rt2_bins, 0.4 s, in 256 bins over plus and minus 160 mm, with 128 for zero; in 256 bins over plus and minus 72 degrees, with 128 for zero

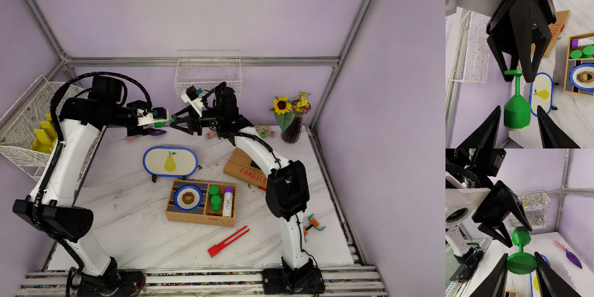R 417 85 364, -2 100 -6, 99 1 -13, 39. L 409 144 366, 50 -54 -67, -81 -4 -58, 52. Camera -125 -61 881, 63 -2 -77, -2 -100 0

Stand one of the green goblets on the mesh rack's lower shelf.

0 129 128 127 128 128 127 175 126 127 129 128 128 128 171
